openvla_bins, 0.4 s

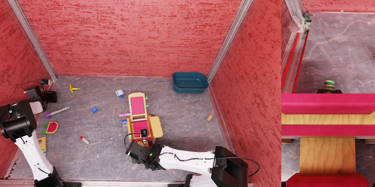R 22 295 817, -8 17 98, 99 -11 10, 87. L -567 -4 1050, -5 -36 93, 100 -2 5, 11. Camera 872, 2 -63 -78

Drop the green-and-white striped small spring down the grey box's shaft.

128 128 128 128 128 128 255 128 128 128 128 128 128 10
